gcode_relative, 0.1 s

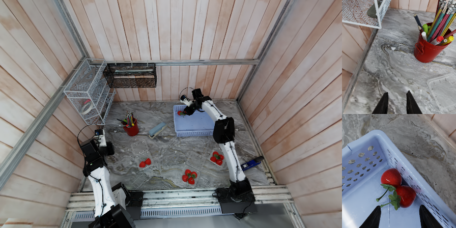R 581 -90 68, 36 44 -82, 78 -63 0, 53. L 261 408 172, 80 13 -59, 16 -99 0, 26. Camera -125 51 900, 63 -2 -78, -3 -100 -1

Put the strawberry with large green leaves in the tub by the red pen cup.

T1 G91 G1 X3.4 Y1.0 Z-7.6 A0.0 B0.0 C0.0 S53.9
T2 G91 G1 X0.0 Y0.0 Z0.0 A0.0 B0.0 C0.0 S24.7
